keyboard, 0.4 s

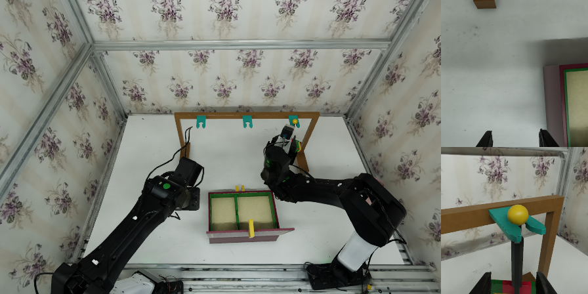R 239 659 554, 47 1 88, 88 -1 -47, 39. L -113 726 344, 3 92 39, 100 -2 -3, 38. Camera 891, 0 79 61, 100 0 0

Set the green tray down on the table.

R> d7 f6 s18 k4 q4 x1 L> d45 f8 w3 k7 x1
